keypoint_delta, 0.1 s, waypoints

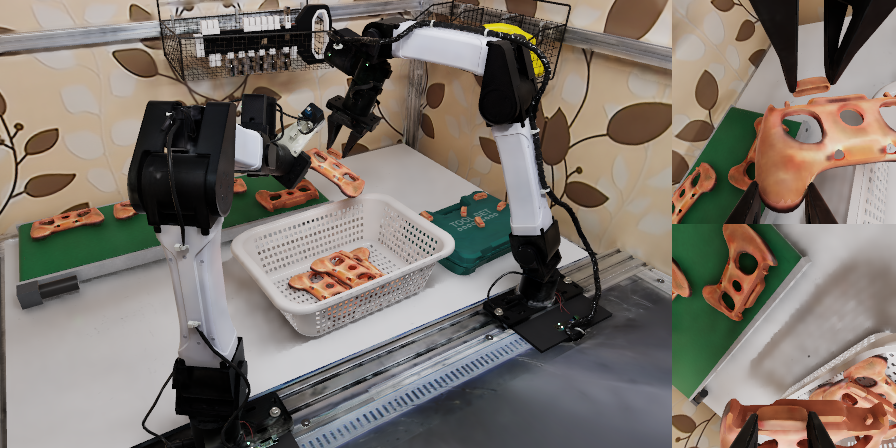R 2 424 993, -38 92 3, 85 37 -37, 30. L -74 429 930, 34 45 82, 74 41 -53, 26. Camera 634, 0 52 85, 100 1 0

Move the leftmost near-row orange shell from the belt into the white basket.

R494495499522509498471488521 L501500498485488512525510484
